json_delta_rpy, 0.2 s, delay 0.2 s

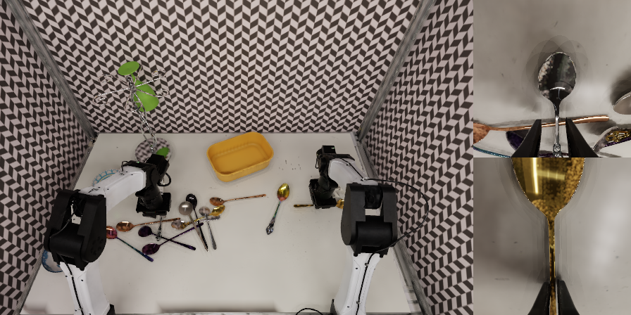R 393 -322 18, 2 0 -100, -100 -7 -2, 10. L 350 221 25, -2 1 -100, 5 -100 -1, 26. Camera -88 -41 889, 62 0 -78, 0 -100 0

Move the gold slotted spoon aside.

{"right": {"position": {"x": -0.4, "y": -0.1, "z": 3.5}, "rotation": {"roll": 0.0, "pitch": -0.2, "yaw": 0.0}, "grip": 0.29}, "left": {"position": {"x": -0.5, "y": -0.1, "z": -3.4}, "grip": 0.28}}
